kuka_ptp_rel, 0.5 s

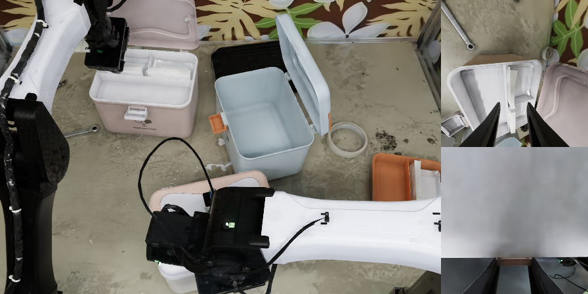R joints 78 97 82 -74 5 66, 73 -6 143, 8 -2 -100, 20 -98 3, 42. L joints -11 131 134 -71 -1 -94, 515 210 174, 35 -4 -93, 93 -12 36, 42. Camera -98 16 789, 54 -2 -84, -3 -100 0

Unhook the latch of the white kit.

R: PTP_REL {A1 9.29, A2 -3.60, A3 -6.97, A4 5.46, A5 14.88, A6 8.53}
R: GRIP(31.7)
L: GRIP(42.3)
